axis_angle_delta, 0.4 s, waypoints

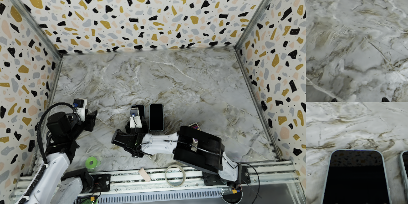R 279 78 24, 87 -2 -50, 1 -100 5, 41. L 297 292 99, 83 -23 -51, -27 -96 1, 41. Camera -8 10 775, 45 -1 -89, -5 -100 -1

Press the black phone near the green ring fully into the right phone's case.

right position: -4.5 0.0 5.8; rotation: 0.64 -0.65 -0.41 2.3; gripper: 4.0
left position: 0.0 0.0 0.0; gripper: 4.0
